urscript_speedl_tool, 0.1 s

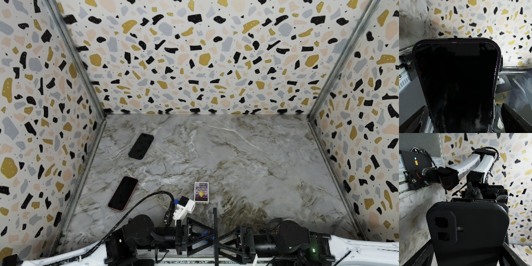R 63 655 159, -99 10 0, -10 -99 1, 74. L 35 650 181, 100 0 1, 0 -100 0, 83. Camera 889, 1 76 65, 100 -1 0

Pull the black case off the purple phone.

speedl(in_tool([-0.002, 0.006, 0.000, 0.00, 0.00, 0.00]), a=5) # right
rq_move(117) # right
speedl(in_tool([0.000, 0.000, 0.000, 0.00, 0.00, 0.00]), a=5) # left
rq_move(26) # left
